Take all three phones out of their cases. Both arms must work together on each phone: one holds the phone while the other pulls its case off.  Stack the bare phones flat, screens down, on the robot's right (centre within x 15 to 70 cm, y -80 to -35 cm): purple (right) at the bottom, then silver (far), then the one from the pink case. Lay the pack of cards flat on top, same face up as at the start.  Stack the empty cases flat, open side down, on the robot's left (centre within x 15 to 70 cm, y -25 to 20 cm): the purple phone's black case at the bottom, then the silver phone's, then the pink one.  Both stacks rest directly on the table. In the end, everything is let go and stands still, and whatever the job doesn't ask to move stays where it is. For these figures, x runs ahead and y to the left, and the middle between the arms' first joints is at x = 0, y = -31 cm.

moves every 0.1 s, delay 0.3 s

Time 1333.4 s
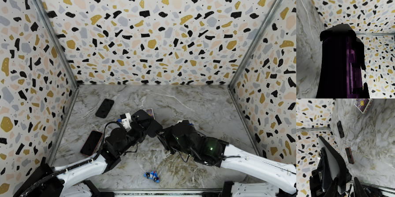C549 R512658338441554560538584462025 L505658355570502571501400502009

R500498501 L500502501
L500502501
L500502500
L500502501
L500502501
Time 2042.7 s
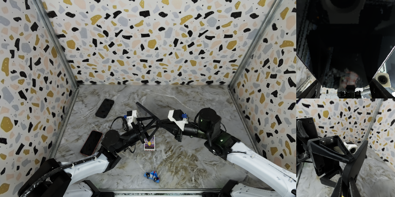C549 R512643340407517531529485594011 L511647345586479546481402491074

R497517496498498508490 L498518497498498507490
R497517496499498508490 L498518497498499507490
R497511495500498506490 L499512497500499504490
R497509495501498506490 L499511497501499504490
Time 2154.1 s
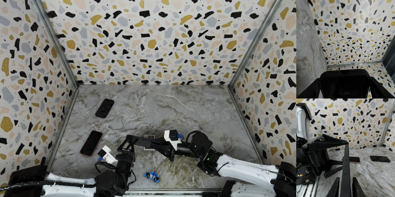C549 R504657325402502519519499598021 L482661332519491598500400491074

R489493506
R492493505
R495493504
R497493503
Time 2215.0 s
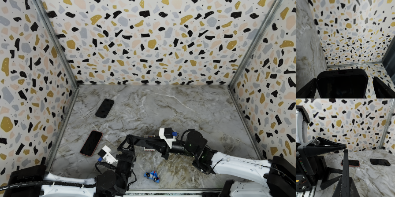C549 R499655327402500520520499598009 L483660332519491598499400491086

L500503499
L501504499499501502500
L501504499
L501503500
L501503500
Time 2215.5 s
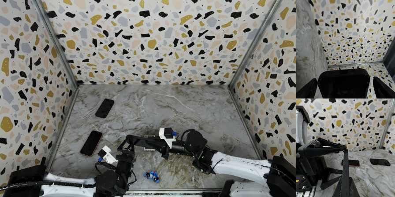C549 R499655327402500520520499598009 L483661332519492598501400492086

L501502500
L501502500
L501501500499500501495
L501501500499500501495
L501500500500500500495
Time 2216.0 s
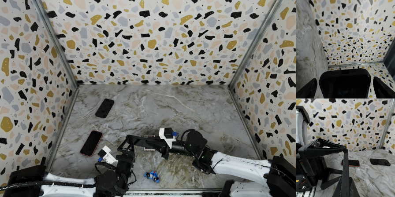C549 R499655327402500520520499598009 L483662332519492598501400492086

L501498500500500499495
L500498500500500499495
R500498500 L500496500500500498495
R500497500 L500498500500500500495
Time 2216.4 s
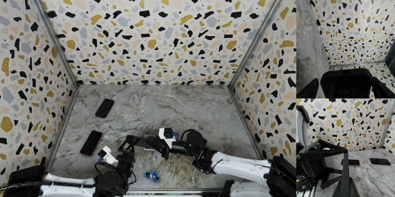C549 R499655327402501520520499598009 L483662332519493598502400493081

R500497500 L501498500500500500495
R500497500 L500498500500500500495
R500497500 L500498500500500500495
R500497500 L500498500500500500495
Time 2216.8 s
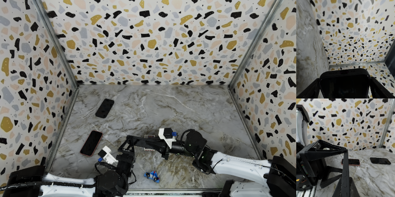C549 R499656327402502520520500598009 L483662332520493598502400493075

R500497500 L500499501500500500508
R500497500 L501499501
R500497500
R500498500
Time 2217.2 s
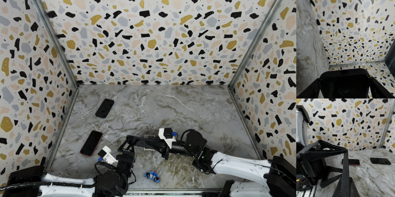C549 R499656327402501520520500598009 L483662331520493598502400493075

R500497500
R500498500
R500498500
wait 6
L501499499500500499490
hold
hold
hold
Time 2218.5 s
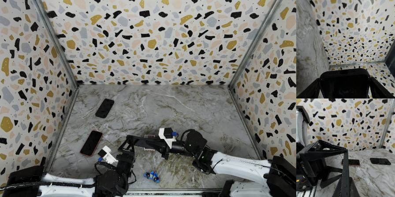C549 R499656327402501520520500598009 L483662332519493598502400493075

hold
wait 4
R497498497500503500492 L497497499500503499490
R495496495501506500492 L495496498500506499490
R494494493501509500492 L495496497501509500490
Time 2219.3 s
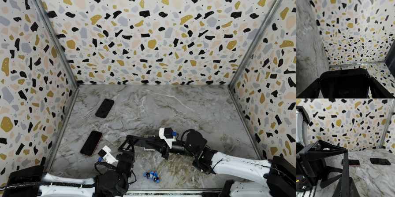C549 R499655327402501520520500598009 L483662332519493598502400493075

R495495493501511499492 L497497496500512500490
R497496494500512498492 L499500496500513499490
R498498493500513497492 L501502496499513498490
R500499493499512496492 L503503496499513498490
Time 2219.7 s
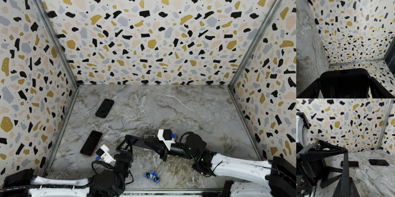C549 R497654325403499525525499597009 L481660331524493597504400492075

R502499494499512496492 L504502495498512496490
R503499493499512496492 L505501495498512497490
R504498493499512496492 L506500494498512497490
R505497492499512497492 L508499494498512498490
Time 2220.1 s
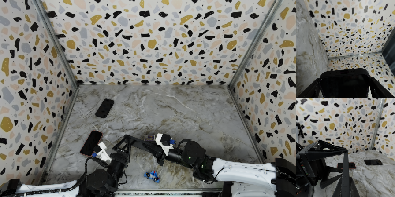C549 R496652322407498536536497593009 L480658330535491593503401489075

R506495492500512497492 L509497493499512498490
R508495492500512497492 L510497493499512498490
R509495492500512497492 L511497493499512498490
R510494492500512497492 L513497493499512498490
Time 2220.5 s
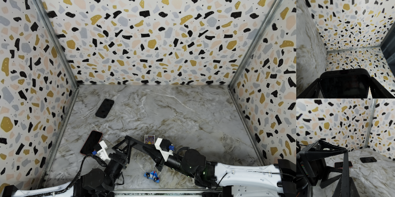C549 R496651319411498546546497589009 L482657328545491589501401489075

R511494491500512497492 L514496492499511498490
R513493491500512497492 L515496492499511498490
R514493491500512497492 L516496492498511498490
R515493492500512496492 L518496492498511498490
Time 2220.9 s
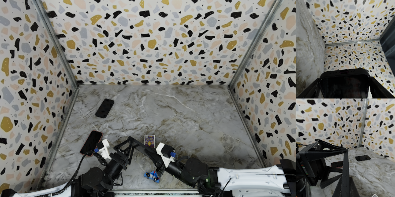C549 R498650315417498555555496583009 L485656326555490583500401489075

R516492492501512496492 L519496492498511498490
R517492492501512496492 L520496493499511498490
R518492492501512496492 L521496492499512498490
R520492492501512495492 L522497492499512498490
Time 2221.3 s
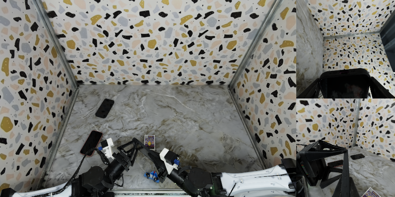C549 R502648311423497564564497577009 L490654323563491577499401489075

R521492492501512495492 L523496492499511498490
R522491492501512495492 L525496492499511498490
R523492492501512495492 L526497492499511498490
R524492492501512495492 L526497493499511498490
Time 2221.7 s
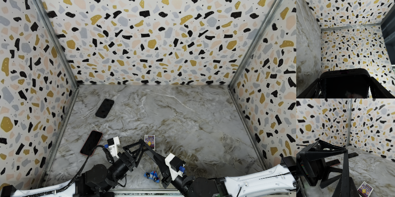C549 R508647308431497572572496569009 L497653321571490569498401489075

R524492493501512495492 L526498493498511498490
R524492493502511495492 L525498493498510498490
R522493494502510495492 L523499493498509498490
R519494496501508495492 L519500494498508498490
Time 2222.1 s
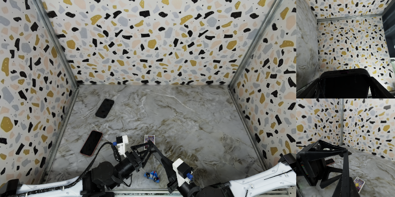C549 R514645304439497579579496561009 L506651319579490561496401489075

R515494497501507495492 L515501496498506499490
R513495498501506496492 L512502496498505499490
R511496498501505496492 L510503497498504499490
R510496498501504496492 L509503497498504500490
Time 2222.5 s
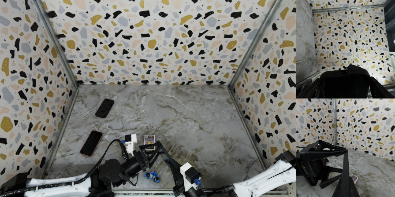C549 R521643302446497584584495553009 L513649317584489554494401489075

R510496499501504496492 L508503497498504500490
R510496499502504496492 L508503497498504500490
R508497499502503496492 L507507497498503501490
R505497499502503496492 L504507498498502501490
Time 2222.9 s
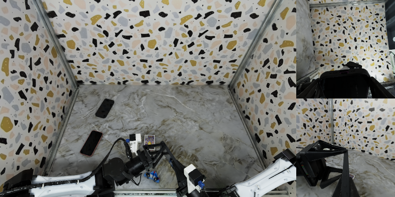C549 R524643301450497587587495550009 L517649317586488550493401489075

R503497500502502497492 L502508498
R502497500502501497492 L501508499
R501498500501501497492 L500509499498501502490
R501499500501501497492 L500510499498501502490
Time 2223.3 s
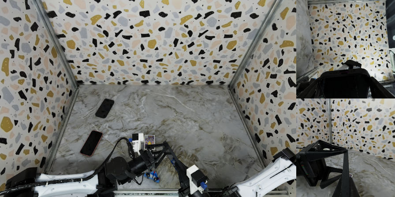C549 R525642300452497588588494548009 L519648316587488549492401489075

R501499500501501497492 L500510499498501502490
R501500500501501497492 L500510499498501502490
L500510499498501503490
L500510499498501503490
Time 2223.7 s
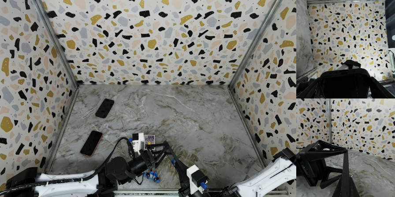C549 R526642300452497588588494548009 L519648316587487548492401489075

L500510499498501503490
L500510499499500503490
L500510499499500503490
L499509500499500503490
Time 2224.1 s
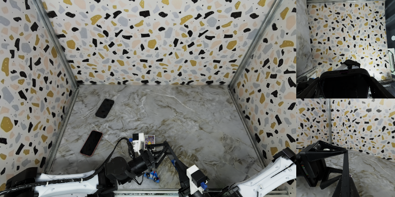C549 R526641300452498588588493548009 L519648316587487548491401490075

L499509500499500503490
L500508500
L500508500499500503490
L500508500499500503490
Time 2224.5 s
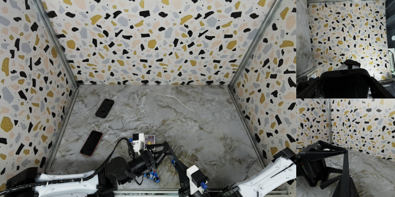C549 R525642300452498588588494548009 L519648316587487548491401490075

L500508500
L501508501
R502500501 L501507501
R502500501 L501507501
R502500501 L501507501499500503516
